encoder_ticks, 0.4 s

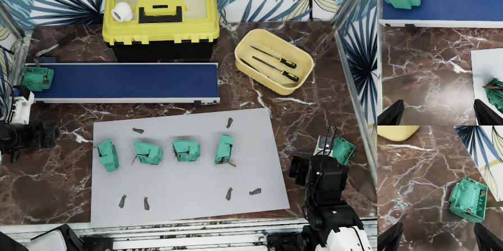R joints 4 37 7 -12 24 4, 224 -357 67, 70 -36 -62, -29 -93 22, 92. L joints 23 75 57 -48 10 20, 289 395 144, 42 -1 -91, 0 -100 1, 93. Camera -4 6 871, 39 -1 -92, -2 -100 0
2094,2469,2128,1909,2324,2094,92,2313,2905,2692,1506,2160,2281,93

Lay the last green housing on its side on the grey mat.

2115,2616,2127,2030,2501,2226,93,2313,2905,2692,1506,2160,2281,93
